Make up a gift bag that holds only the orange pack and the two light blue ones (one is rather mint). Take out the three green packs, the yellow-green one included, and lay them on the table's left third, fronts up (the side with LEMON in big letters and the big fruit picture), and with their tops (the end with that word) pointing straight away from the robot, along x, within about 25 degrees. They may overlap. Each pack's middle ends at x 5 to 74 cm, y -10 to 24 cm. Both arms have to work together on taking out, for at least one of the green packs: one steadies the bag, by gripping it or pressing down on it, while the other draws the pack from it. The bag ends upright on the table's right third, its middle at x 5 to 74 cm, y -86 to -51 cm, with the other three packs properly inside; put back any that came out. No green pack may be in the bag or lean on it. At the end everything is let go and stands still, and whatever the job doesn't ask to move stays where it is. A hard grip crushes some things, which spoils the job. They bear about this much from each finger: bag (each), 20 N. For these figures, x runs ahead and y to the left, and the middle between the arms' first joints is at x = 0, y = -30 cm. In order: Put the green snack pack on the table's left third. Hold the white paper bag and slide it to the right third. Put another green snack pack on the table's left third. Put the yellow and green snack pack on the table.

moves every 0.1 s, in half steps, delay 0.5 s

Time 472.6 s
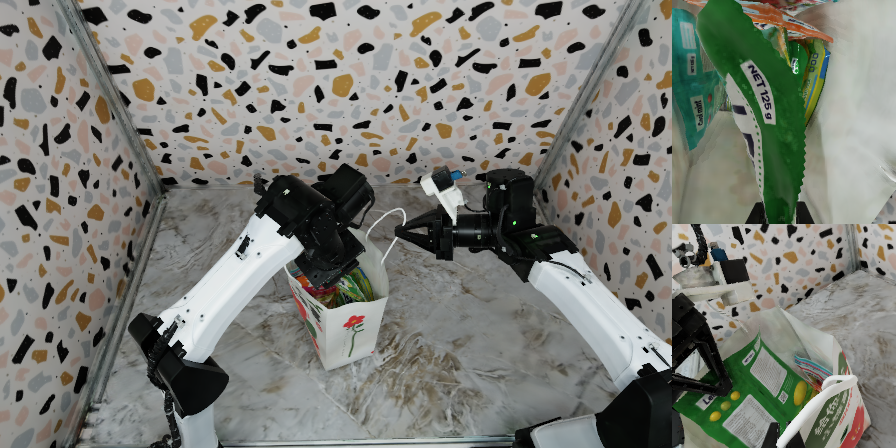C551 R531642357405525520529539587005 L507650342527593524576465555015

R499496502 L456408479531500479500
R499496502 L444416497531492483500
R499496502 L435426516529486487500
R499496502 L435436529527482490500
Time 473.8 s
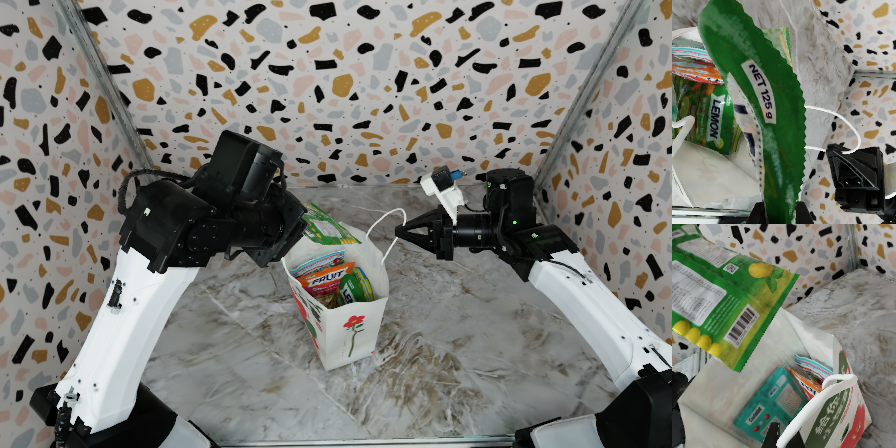C551 R531642357406526520530540587005 L488621345540572557556432547015

L437486521505486503500
L428504512499486506500
L410520508493480508500
L430520501493486508500
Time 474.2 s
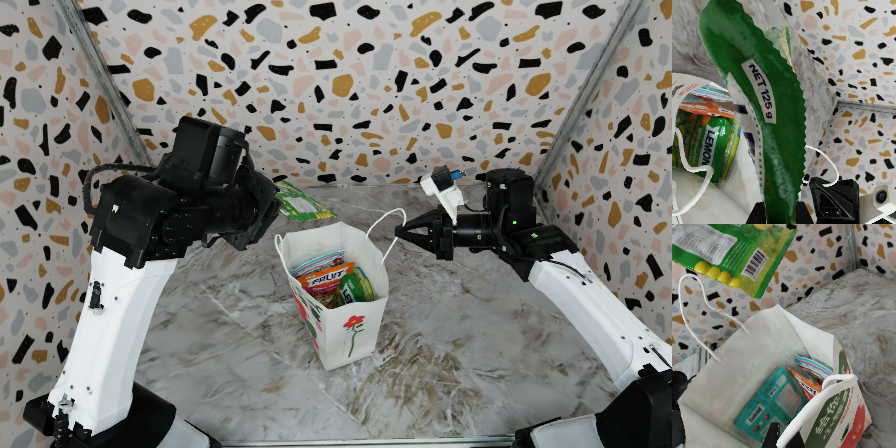C551 R531642357406526520530540587005 L477617351534568565549428550015

L436528483488488509500
L435530472486488508500
L422538464482484508500
L434530466484488507500
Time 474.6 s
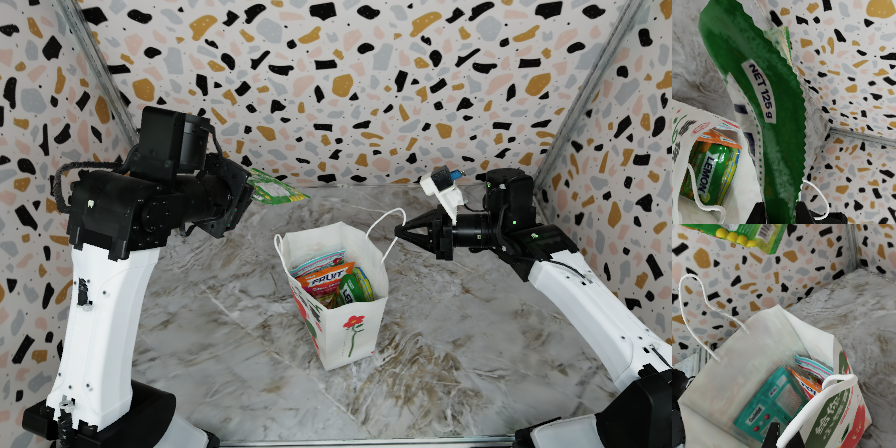C551 R531642357406526520529540587005 L466615356526567570543427554015

L441536461483488509500
L445546459479490509500
L435558453474486508500
L444542461480488507500
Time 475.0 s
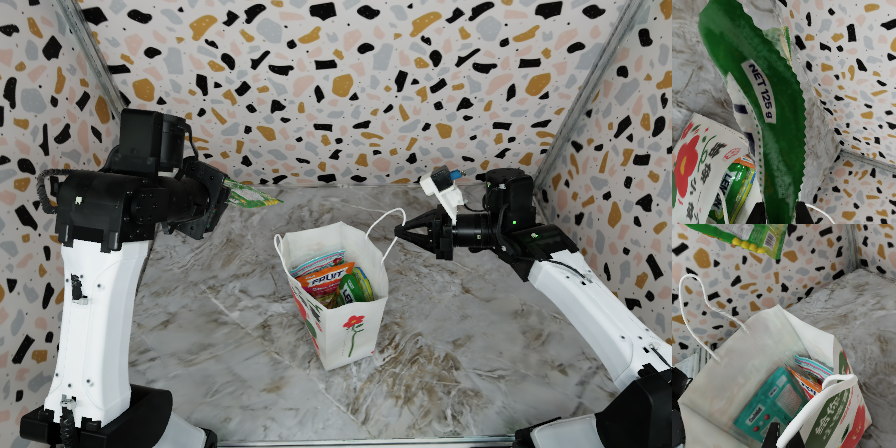C551 R531642357406526520529540587005 L455621355518573566539433563015

L451546458480488507500
L452552451477488508500
L444564445473486507500
L454548455477488508500
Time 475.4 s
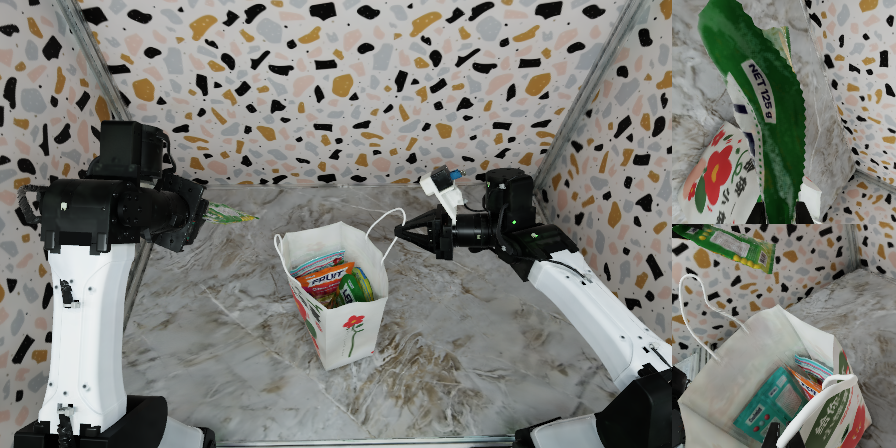C551 R531642357406526520529540587005 L446627352511579560534440572015

L458550453477490508500
L458558448474488508500
L448570438469484510500
L458552448476488509500
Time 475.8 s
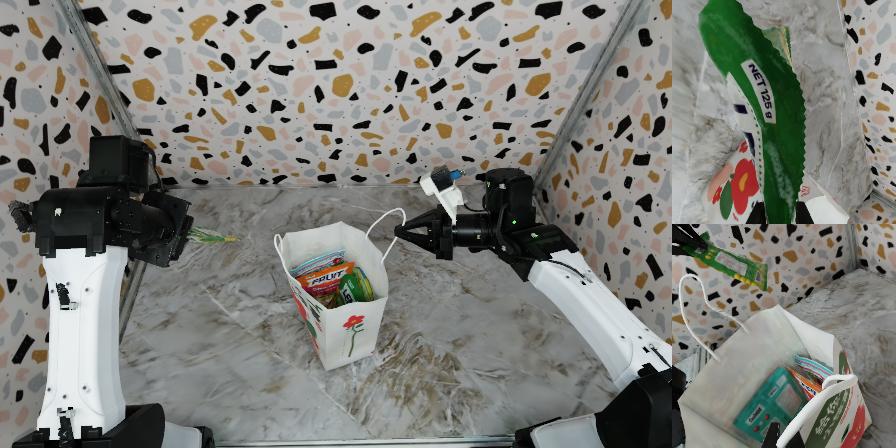C551 R531642357406526520529540587005 L439636347505585552528449581015

L459552446474488508500
L461556440472488509500
L456568433467486509500
L465552445472490509500
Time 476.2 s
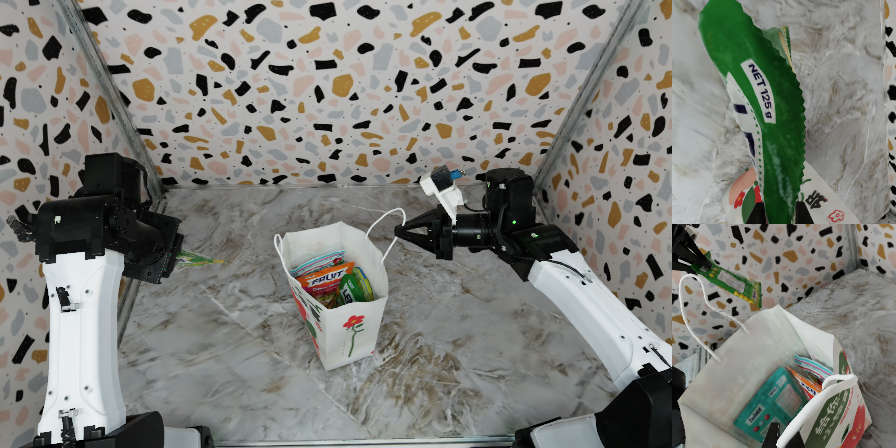C551 R531642357406526520529540587005 L433645342502591542522459588015

L466552443470490508500
L468556440468490507500
L465568429462488506500
L467574425457486503500
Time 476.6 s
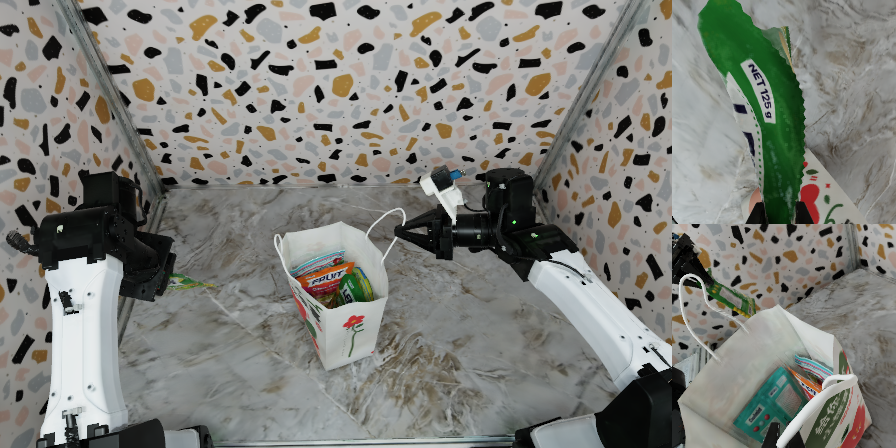C551 R531642357406526520529540587005 L428654336498595531516469594015

L468574428453486501500
L474562437458490501500
L476566438453488498500
L479568437449488496500
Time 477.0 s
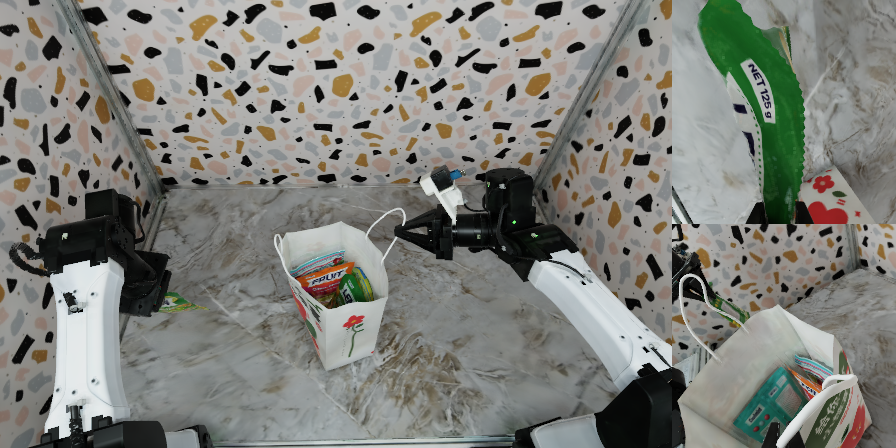C551 R531642357406526520529540587005 L425662332496598521511479597015

L482558439452490495500
L487552446451492497500
L492542454453494498500
L496540456453494498500
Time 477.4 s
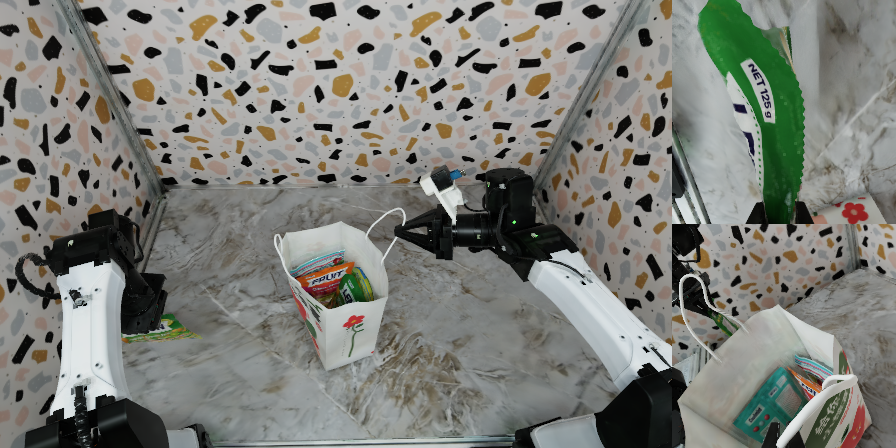C551 R531642357406526520529539587005 L421673326497600504504496600015

L498532455456496500500
L500522452458498501500
L503516451462500501500
L503514451461500500500
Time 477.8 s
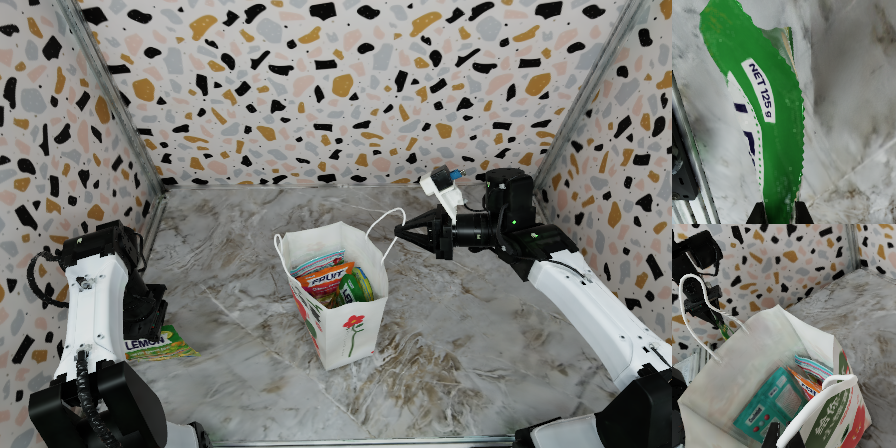C551 R531642357406526520529539587005 L418682324499600490500510600015

L503512451461500500500
L504512449461500500500
L504510449461500500500
L500506449462500501500
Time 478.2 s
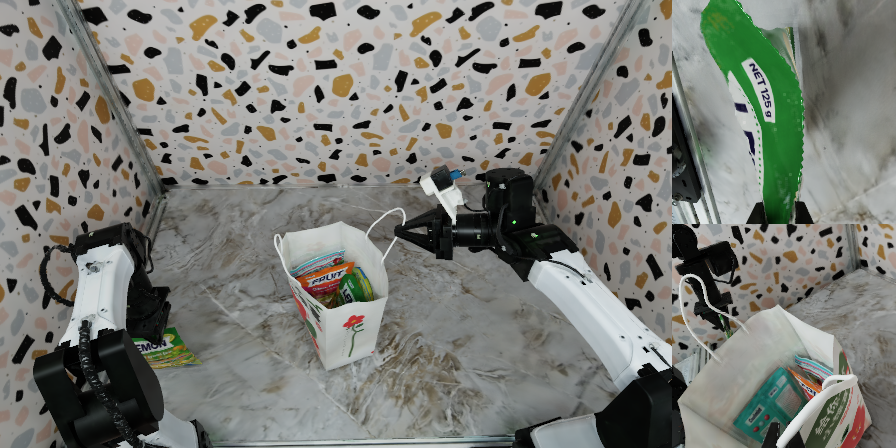C551 R531642357406526520529539587005 L417688325500598479499521598015

L497504450464500502500
L497502450467500502500
L497502450468500503500
L496502451469502501500
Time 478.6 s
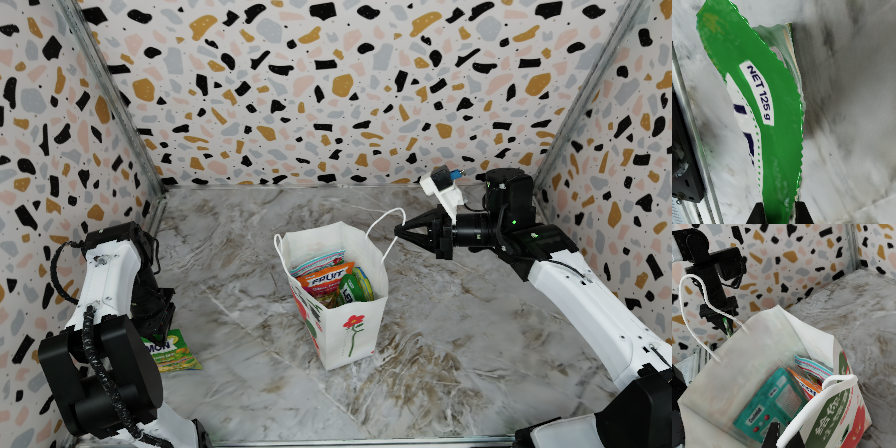C551 R531642357406526520529539587005 L418691325501597474499526597015

L496502451469502501500
L496502451469502501500
L496502451469502501500
L496502451469502501500
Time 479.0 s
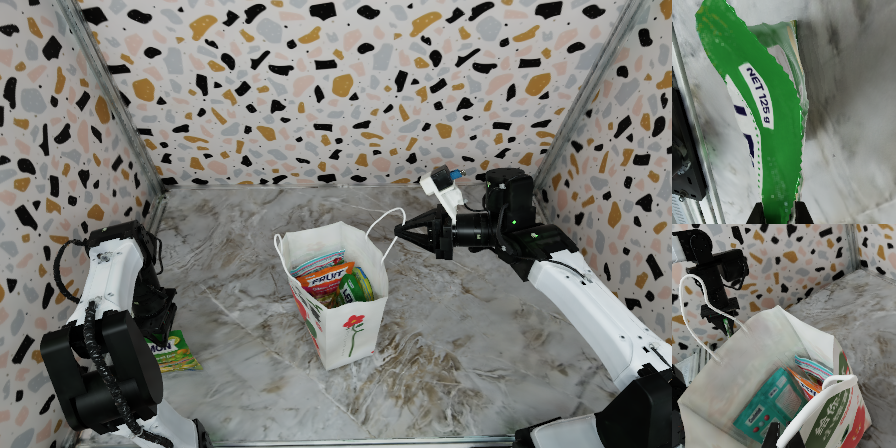C551 R531642357405526520529539587005 L418691325501596472498528596015

L496516470462502501500
L495530488458502501500
L496546500453502501500
L494560506453500501500
L496574495452498500500
L495582488452498500500
L496588479454496499500
L494580474462496499509
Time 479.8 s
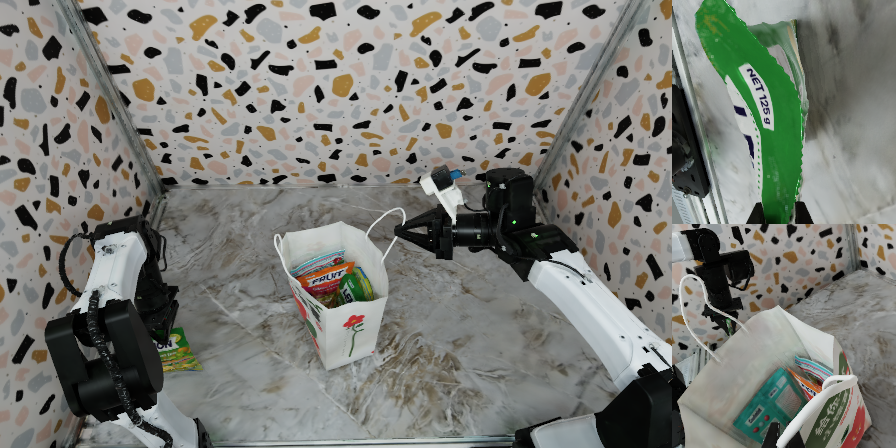C551 R531642357405526520529539587005 L418692328500593464499536593015

L495584469462496499500
L495586469463496497500
L496588470464496498509
L498590476469496498500
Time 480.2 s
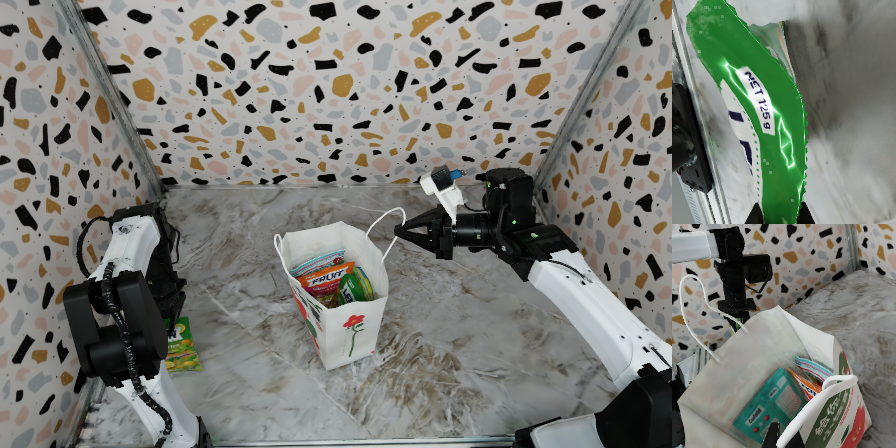C551 R531642357405526520529539587005 L418695332498589454500546589016

L499588481474494497500
L501582487479494497509
L502576492483492497500
L502566497488492497509
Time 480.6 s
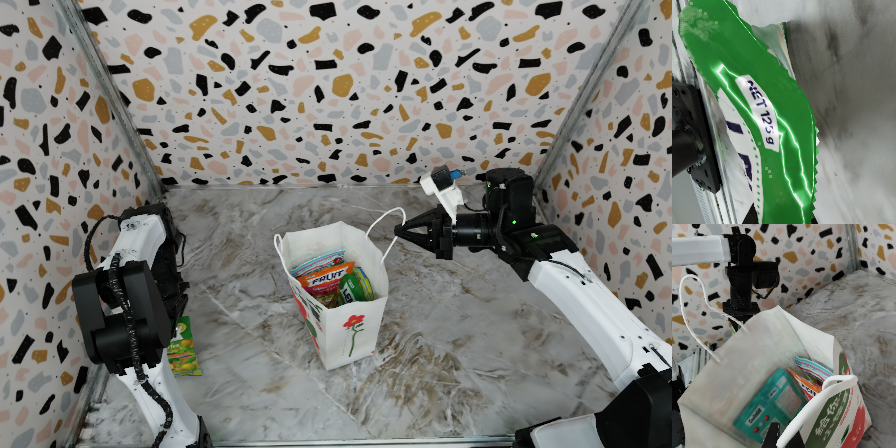C551 R531642357405526520529539587005 L418698330498583445500555583019

L503558499494492499500
L502550501498492499500
L502546501500492500509
L502544501500492500500
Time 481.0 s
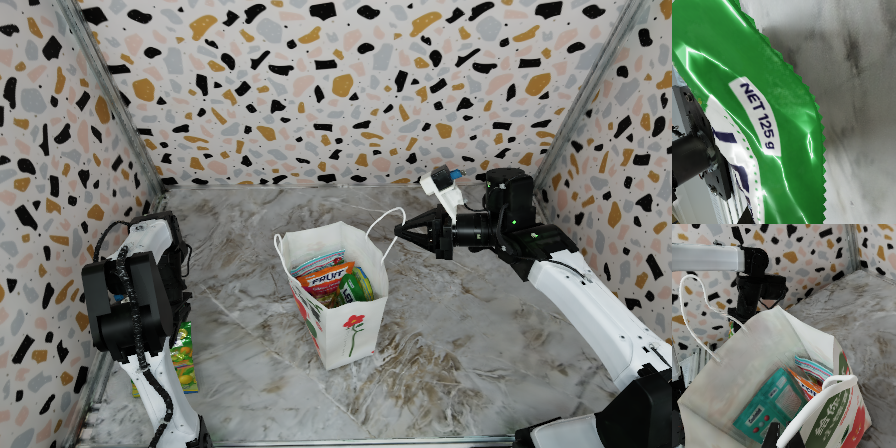C551 R531642357405526520529539587005 L417703328497576435501565576023

L502542501498492499500
L503538499498492499500
L503536499497492498500
L502536497497492498500
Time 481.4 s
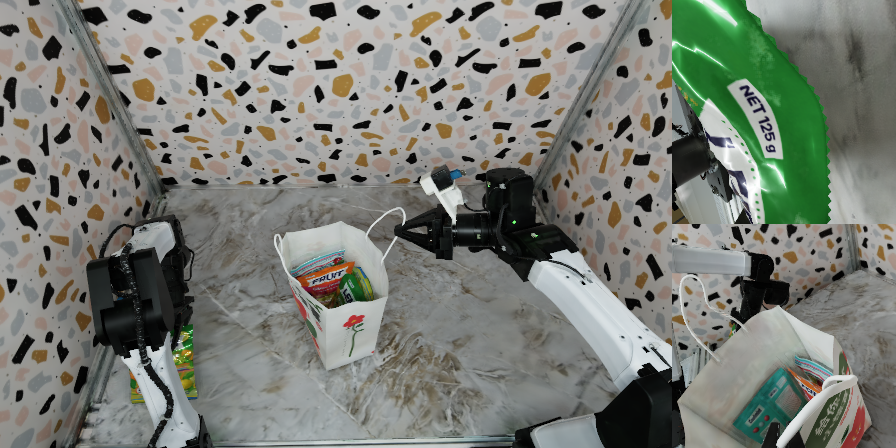C551 R531642357405526520529539587005 L417705328498575434501566575025

L502536497497492498500
L502536497497492498500
L502536497497494498500
L502538501496494500520
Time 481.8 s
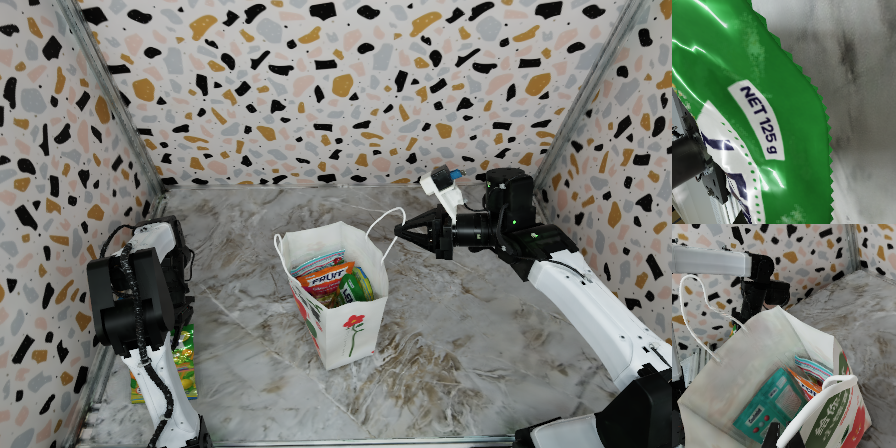C551 R531642357405526520529539587005 L417706328498575434501566575026

L501542505494492499520
L503532511492494498512
L505504507486496496500
L505466515498498496500
L506440513506498497500
L525414505510506494500
L540392507517514494500
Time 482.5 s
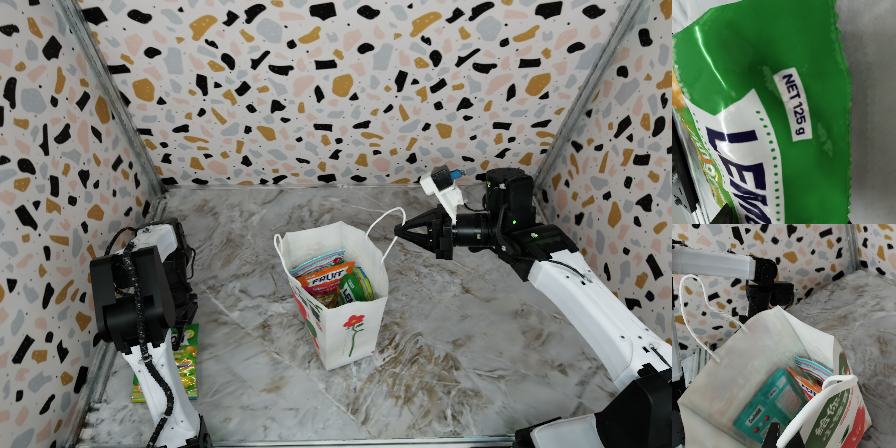C551 R531642357405526520529539587005 L417714334498581441499559581045

L552378509523522492500
L558378504524526491500
L556384495521528491500
L554390490519528490500
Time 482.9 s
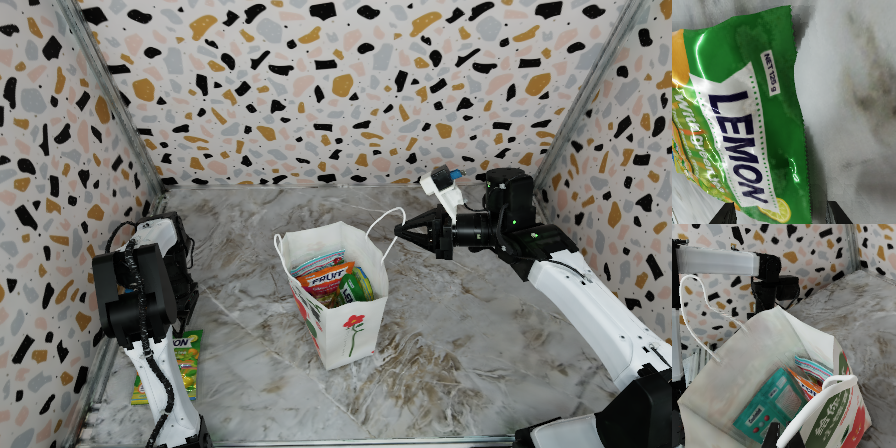C551 R531642357405526520529539587005 L417713343499588452498548588045

L554390490519528490500
L555390488521528491500
L557390485520528493500
L557392482522528494500
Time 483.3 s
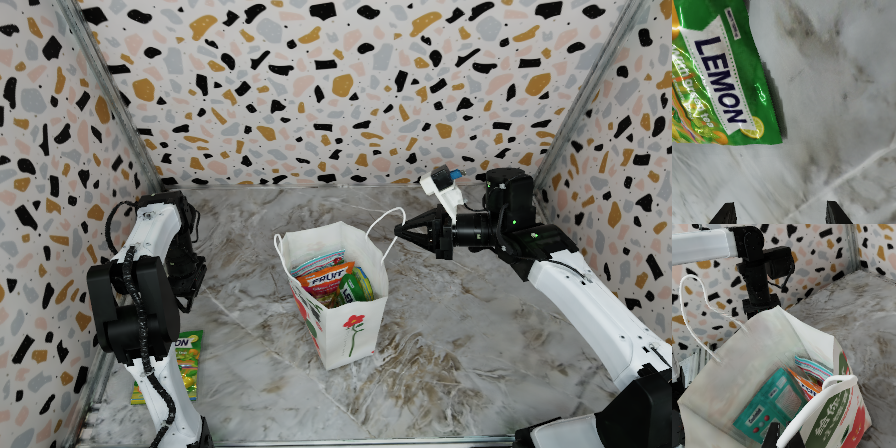C551 R531642357405526520529539587005 L425696353495597477509524597045

L556392479522528494500
L556394479525526493500
L557394478525528493500
L559394479526528494500
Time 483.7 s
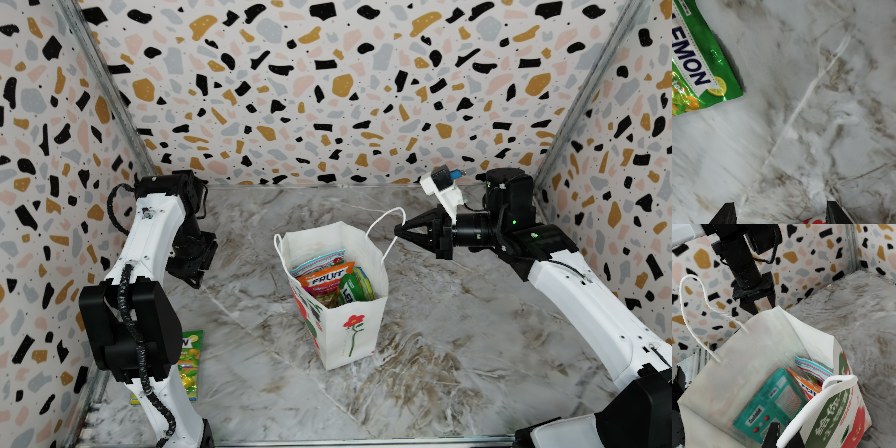C551 R531642357405526520529539587005 L433682359496600497522504598045

L561396478526528494500
L561398478528528495500
L563402474528528495500
L566404474530528496500
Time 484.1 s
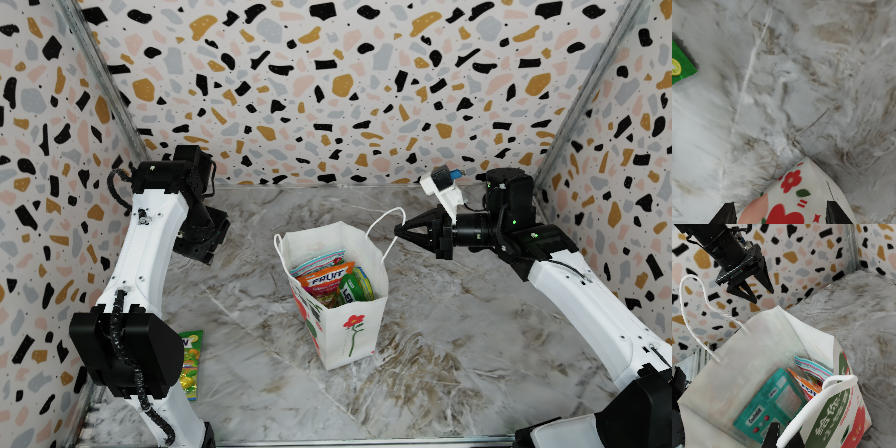C551 R531642357405526520529539587005 L444663363501598522536479591045

L572404475531528495500
L576404477534530494500
L585406477534530494500
L593412475535530495500
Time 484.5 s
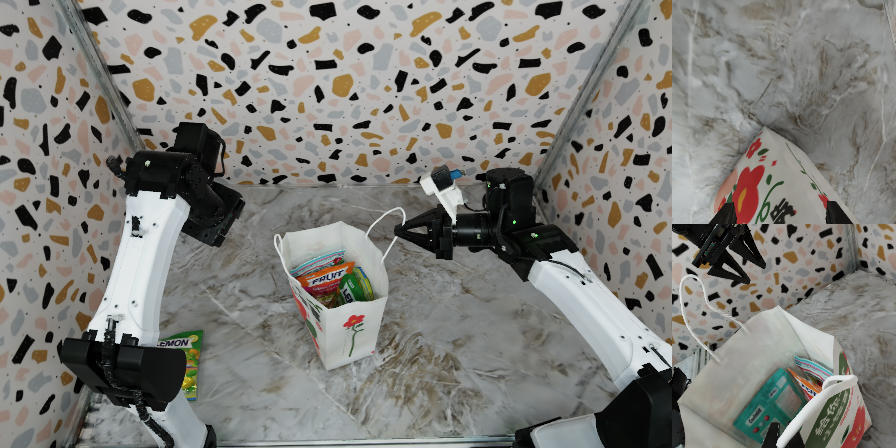C551 R531642357405526520529539587005 L456645364510590542547459578045

L590434472527528497500
L579460472520522502500
L566474474514516504500
L537484484509508505500
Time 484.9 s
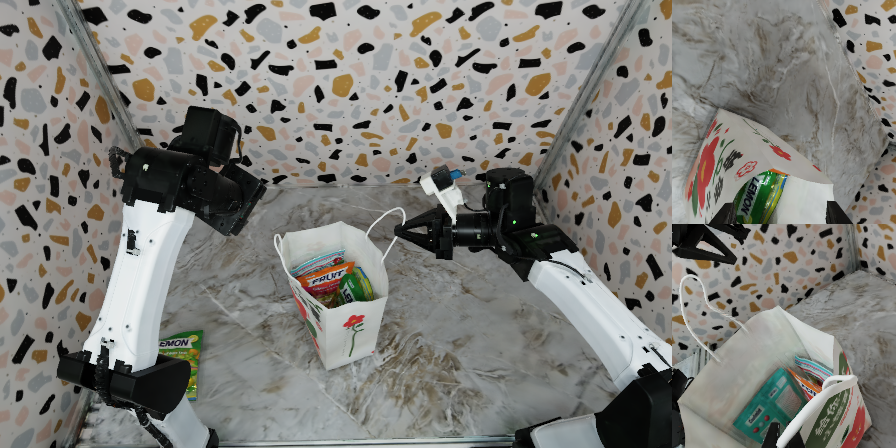C551 R531642357405526520529539587005 L470630363522580556555443560045

L533504482505506507500
L538524478498506511500
L549542471495510513500
L535530476496506511500
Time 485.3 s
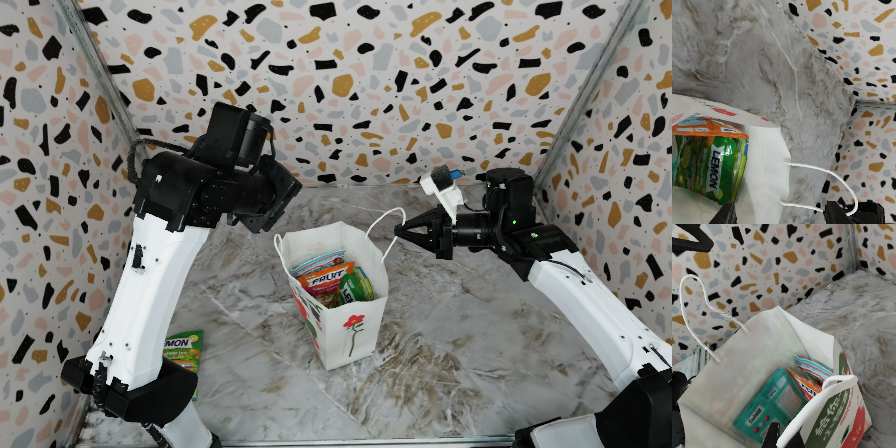C551 R531642357405526520529539587005 L488622358536572560562434542045

L525536477493504512500
L523542476491504516500
L531562470485506519500
L521552475487504518500
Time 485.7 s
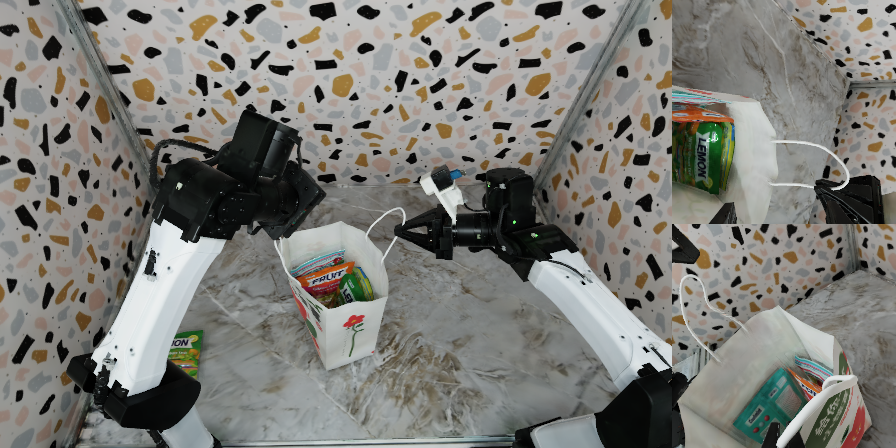C551 R531642357405526520529539587005 L498623353540572557567435536045

L515568481481504521500
L513582482476504525500
L513590478472506528500
L507604472465508533500
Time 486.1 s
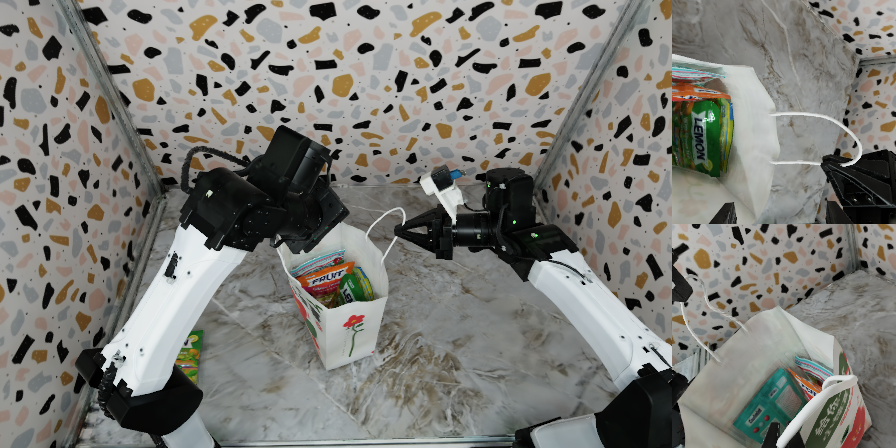C551 R531642357405526520529539587005 L505627348541575552571438533045

L495610472460510537500
L486590473465508533500
L478588474464508530500
L471578474466510527500
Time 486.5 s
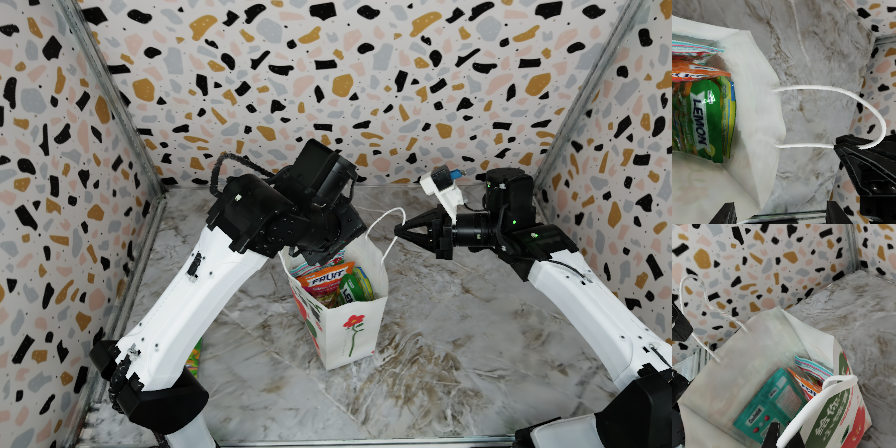C551 R531642357405526520529539587005 L511635346539580545576444534045

L468576475468510528500
L469568477472508525500
L469564482474506524500
L469556482476506521500
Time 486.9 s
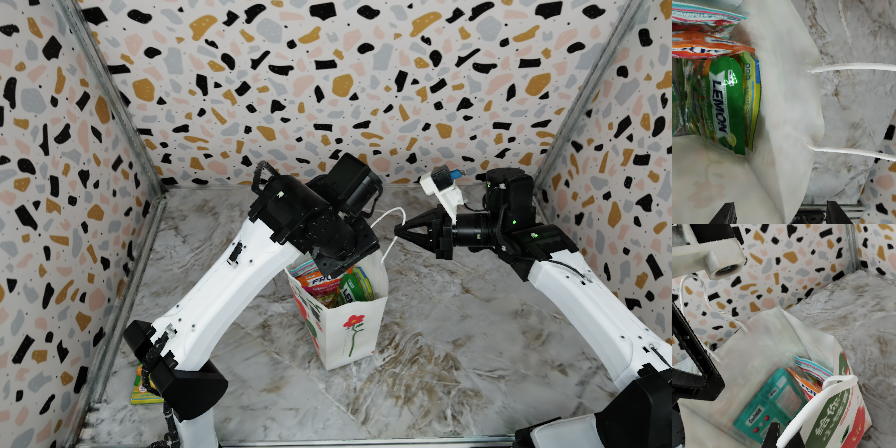C551 R531642357405526520529539587005 L514647344532589531582458538045

L468552484479504520500
L468550484480504518500
L470548485480504518500
L473544487483504518500
